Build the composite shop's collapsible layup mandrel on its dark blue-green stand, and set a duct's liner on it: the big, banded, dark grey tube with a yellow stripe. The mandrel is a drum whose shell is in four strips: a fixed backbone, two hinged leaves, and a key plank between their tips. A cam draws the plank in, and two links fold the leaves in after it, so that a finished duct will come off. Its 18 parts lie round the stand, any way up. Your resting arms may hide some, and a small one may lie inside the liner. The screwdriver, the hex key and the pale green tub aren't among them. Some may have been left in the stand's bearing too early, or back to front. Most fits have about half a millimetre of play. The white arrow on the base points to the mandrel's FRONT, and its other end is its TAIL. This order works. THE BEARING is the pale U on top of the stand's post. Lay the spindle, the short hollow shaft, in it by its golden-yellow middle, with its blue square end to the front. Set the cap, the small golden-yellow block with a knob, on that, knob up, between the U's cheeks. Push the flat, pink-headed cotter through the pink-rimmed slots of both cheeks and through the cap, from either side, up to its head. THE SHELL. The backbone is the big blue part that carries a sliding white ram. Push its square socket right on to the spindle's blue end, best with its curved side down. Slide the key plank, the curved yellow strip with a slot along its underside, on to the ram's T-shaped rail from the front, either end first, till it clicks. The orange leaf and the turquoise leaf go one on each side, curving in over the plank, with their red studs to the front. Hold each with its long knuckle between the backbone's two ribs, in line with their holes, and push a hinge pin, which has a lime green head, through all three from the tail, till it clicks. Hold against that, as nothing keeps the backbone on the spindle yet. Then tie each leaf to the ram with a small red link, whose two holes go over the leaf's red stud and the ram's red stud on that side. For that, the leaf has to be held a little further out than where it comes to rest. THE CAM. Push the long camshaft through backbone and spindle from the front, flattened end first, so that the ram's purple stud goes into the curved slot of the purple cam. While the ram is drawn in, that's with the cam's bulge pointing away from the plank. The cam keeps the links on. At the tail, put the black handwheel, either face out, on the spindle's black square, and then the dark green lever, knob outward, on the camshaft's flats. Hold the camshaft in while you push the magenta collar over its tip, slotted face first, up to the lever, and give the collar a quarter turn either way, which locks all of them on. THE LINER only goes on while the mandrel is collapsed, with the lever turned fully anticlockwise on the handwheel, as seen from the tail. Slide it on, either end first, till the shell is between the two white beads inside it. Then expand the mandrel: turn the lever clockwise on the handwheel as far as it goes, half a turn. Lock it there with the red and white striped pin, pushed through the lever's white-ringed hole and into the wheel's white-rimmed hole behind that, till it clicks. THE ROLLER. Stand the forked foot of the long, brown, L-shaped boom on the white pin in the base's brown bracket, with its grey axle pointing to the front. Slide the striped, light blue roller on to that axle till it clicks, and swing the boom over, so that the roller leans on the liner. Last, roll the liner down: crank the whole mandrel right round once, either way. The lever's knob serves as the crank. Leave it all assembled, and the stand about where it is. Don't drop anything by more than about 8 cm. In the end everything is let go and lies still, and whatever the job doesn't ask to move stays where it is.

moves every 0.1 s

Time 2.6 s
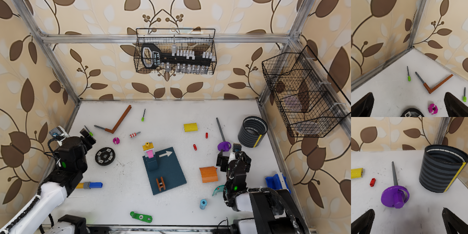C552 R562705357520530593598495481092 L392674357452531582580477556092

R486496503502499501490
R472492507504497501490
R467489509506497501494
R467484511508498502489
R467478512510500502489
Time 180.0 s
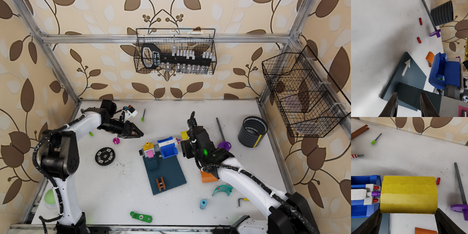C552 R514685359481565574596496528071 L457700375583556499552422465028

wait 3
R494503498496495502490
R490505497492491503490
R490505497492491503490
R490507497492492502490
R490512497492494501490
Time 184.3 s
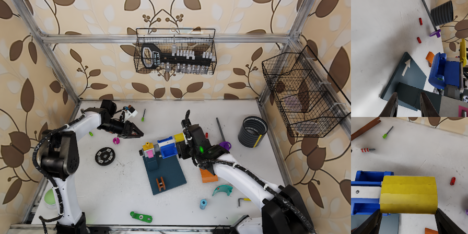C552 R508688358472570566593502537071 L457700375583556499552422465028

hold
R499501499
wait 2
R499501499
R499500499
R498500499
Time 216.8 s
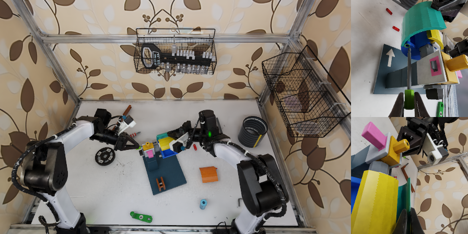C552 R489681366408529525485413547005 L456694357586551494529442424012

L502500503
L502499503
L501498504
L501498504
L502498504
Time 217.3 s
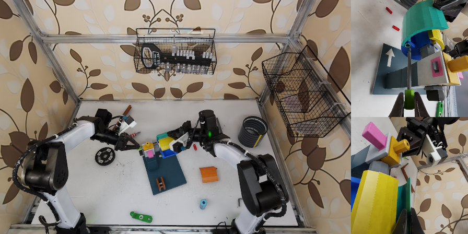C552 R489681366408529525485413546005 L457694357586551493529441424012

L502498504
L502498503
L501499502
L501500501
L502500501
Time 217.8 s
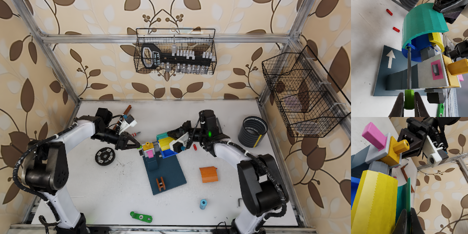C552 R489680366408529525485412546005 L457694358586551494529442424012

L503500502
L504500503
L505500503
L506500503
L506499503
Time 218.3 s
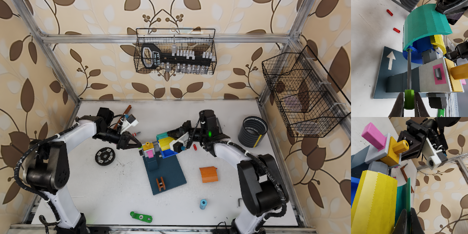C552 R489680366408529525485412546005 L459694359586551494529442424012

L506499503
L506499502
L506499502
L505499501
L503499501
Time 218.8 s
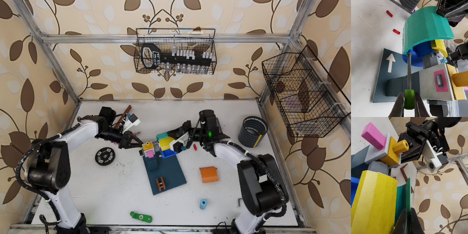C552 R489680366407528525485412546005 L460694360586551494529442424012

hold
hold
hold
L505499502
L510499505501499500490
L513499506
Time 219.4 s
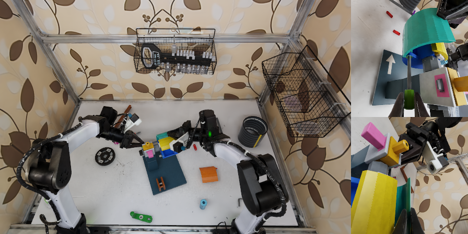C552 R489680366407528525485412546005 L462694360586551494529442424012

L514500507
L514500507
L514500507
R499500499500499500496 L512500506
R498499498 L511500505
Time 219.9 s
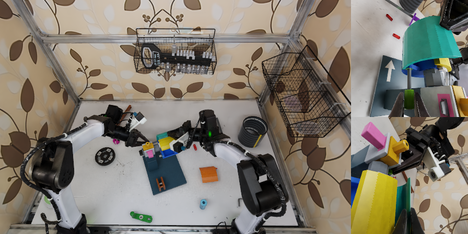C552 R489680366407528525485412546005 L467695362586551494530442424012

R497499497499498500496 L511499505
R497499496 L511499505
R496498495499497501496 L510499504
R496498493499496502496 L508499504502501499490
R495498492499496502496 L508499504
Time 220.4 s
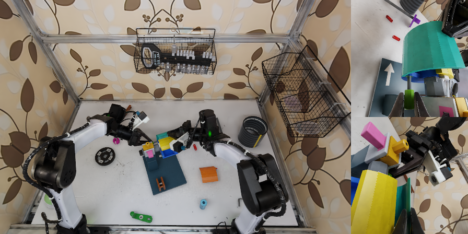C552 R489680366407529525485412546005 L470695363586551494530441425012

R494498491499495502496 L509498504502502498490
R493497490499495502496 L510497505503502498490
R493497489499494503496 L511496505504501498490
R493497489499494503496 L509496504504501498490
R492497489499494503496 L510496504504501498490
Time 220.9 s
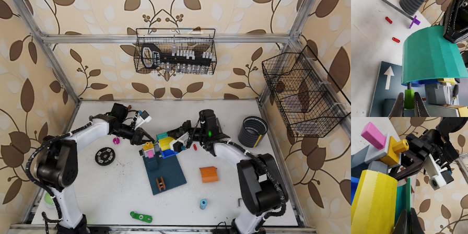C552 R489680366407529525485412546005 L472695364586551494530441425012

R492497488498494503496 L511495504504502497490
R491497487498494503496 L512495504505503497490
R491497487498494503496 L511495504505503497490
R492497487498494503496 L510495503505502497490
R492497487498494503496 L508495503505502497490
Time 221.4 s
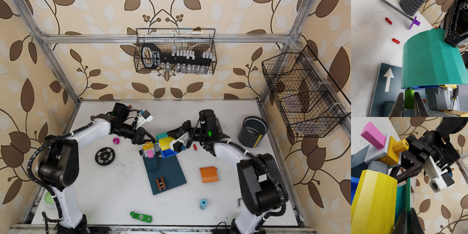C552 R489680366407529525485412546005 L473695365586551494530441425012

R492497487498494503496 L507495502505502497490
R492497488498494503496 L506495502504502497490
R492497488498494503496 L506495502504502497490
R492497488499494503496 L506495502504502497490
R493498489499494503496 L505495502504502497490
R493498489499494502496 L505495502504502497490
R493497489499495502496 L505495501504502497490
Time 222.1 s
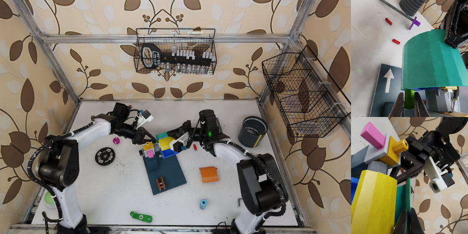C552 R489680366407528525486412546005 L474695365586551494530441425012

R493498489498495502496 L505495502504502497490
R493498489498495502496 L505495502504502497490
R493498489499495502496 L505496501504502497490
R493498489499494502496 L505496501504502497490
R493498489499494502496 L505496501504502497490
R493498489498494502496 L505495501504502497490
R493498489498494502496 L505495501504502497490
R495498493499496501496 L503498501502501499490
R496499496499498501496 L500501500500500500490
R498500498500499501496 L500501500500500500514
R499500499 L500501500500500500507
L493497499
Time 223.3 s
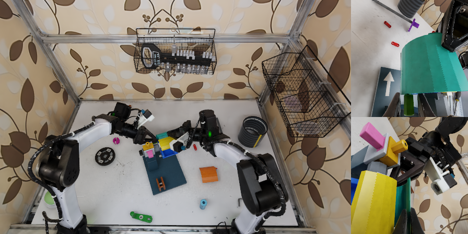C552 R489680366407528525486412546005 L475694365586550495528444422020

L481497496496500502500
L472490497495500501500
L464483499495499501500
R499501499 L468489498495498502500
L477498493493498503500
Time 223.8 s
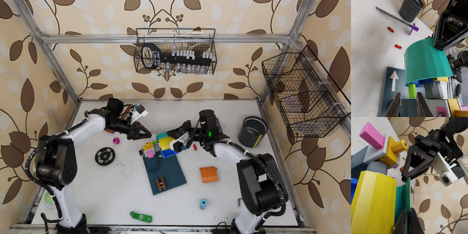C552 R489680366407528525486412546005 L468689368587549497527446420019

L487503488492499503500
R499501499 L491503489493499503500
R499503499496499498496 L491502490494499503500
R498506499493499497496 L491502491494499503500
R498506500490499496496 L492502492494499503500
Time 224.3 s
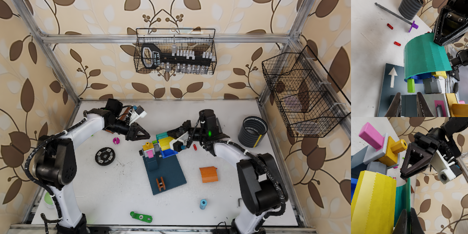C552 R489680366407528524486413548005 L467690367587550494527444422019

R498507500489499495496 L493501493495499502500
R498508500488499495496 L495500496497499502500
R498508500488499495496 L496499499
R498507501489499495496 L497499501
R497506502491499496496 L498498502
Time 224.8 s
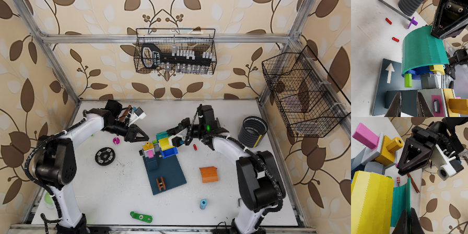C552 R489680368408534521483419556005 L466690365586550492528440425019

R498506501493499497496 L499498502
R498506499495499497496 L499498502
R498506499496499498514 L500498502
R498506499496499498508 L500498502
R499507500497500497505 L500497501
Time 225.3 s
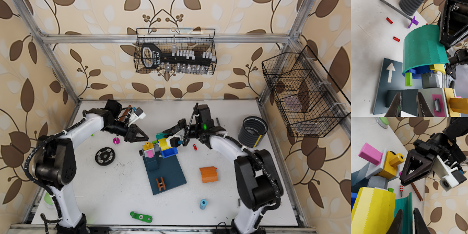C552 R484679363406532511480421558014 L466690365586551493529441425019

R511509513499506494500 L500498501
R516510519500509494500 L500498501
R515510517501509494500
R510510513502507494500
R510507506502505495500
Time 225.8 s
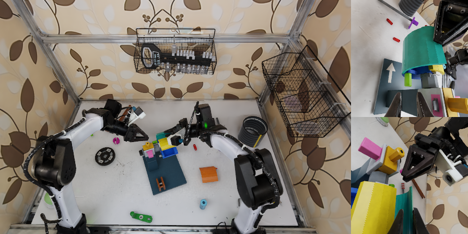C552 R486680366407535514480423561013 L466690365586551493529441424019

R512503501501502496500
R518498498
R520493496
R516489495
R515487494
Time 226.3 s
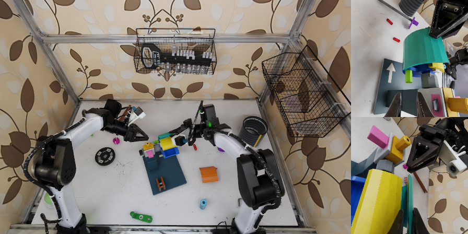C552 R492682366409539515478424562013 L466690365586551493529441424019

R514485494502500501500
R513484494503500502500
R511482493503500502500
R509482493503499502500
R508481492504498503500
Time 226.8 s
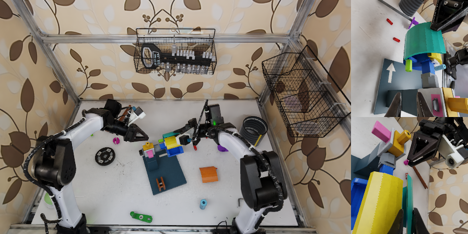C552 R497682367410540517479425563013 L466690365586551493529441424019

R508480492504498503500
R505480492504498503500
R502480492504497503500
R500481492504497504500
R499481492504497504500
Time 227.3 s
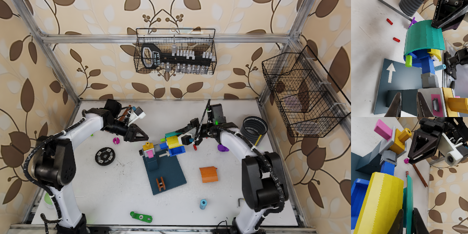C552 R499682367410541518479425563013 L466690365586551493529441424019

R499481492504497504500
R499481492504497504500
R499483493503497504500
R499489496502498503500
hold
